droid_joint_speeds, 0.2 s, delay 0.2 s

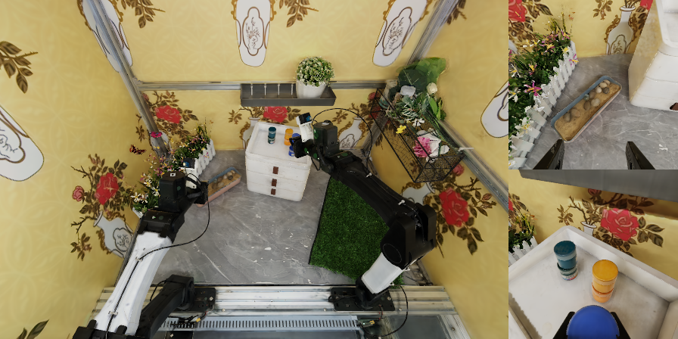R joints 24 97 90 -14 0 1, 487 -94 324, 85 37 -38, 40 -91 0, 31. L joints -9 53 52 -29 0 0, 316 259 280, 87 -13 -48, -14 -99 0, 52. Camera -129 59 875, 65 1 -76, 0 -100 -1

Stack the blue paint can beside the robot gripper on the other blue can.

[0.00, -0.01, -0.01, 0.01, 0.00, 0.00, 1.00, 0.00, 0.00, 0.00, 0.00, 0.00, 0.00, 0.44]
